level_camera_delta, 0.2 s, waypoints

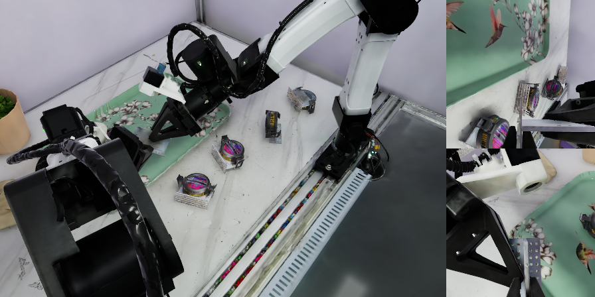R -137 504 487, -81 46 -37, -25 30 92, 9. L -155 526 460, 42 57 71, 44 -81 39, 2. Camera 648, 1 75 66, 100 -1 0

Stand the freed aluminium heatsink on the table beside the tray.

R501501501500500500491 L500500500500500500498
